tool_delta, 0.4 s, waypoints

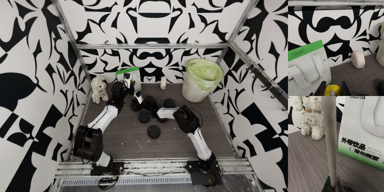R -66 799 596, -79 24 57, 58 0 81, 6. L -67 596 600, 39 14 91, 92 0 -40, 23. Camera 898, 2 78 63, 100 -2 0

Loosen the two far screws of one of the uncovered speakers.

R501500500500500500516 L500500500500500500477
